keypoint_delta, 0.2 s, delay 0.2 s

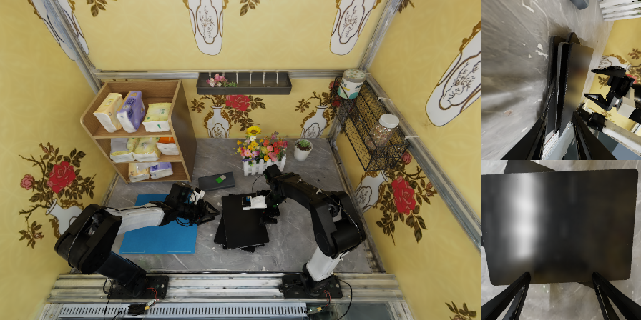R 72 827 399, -41 91 -4, -12 -1 99, 89. L -116 820 386, 78 61 13, 59 -79 18, 35. Camera 882, -1 77 64, 100 1 0

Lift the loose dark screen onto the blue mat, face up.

R502507501504496491493500489 L512502507498495515506491519
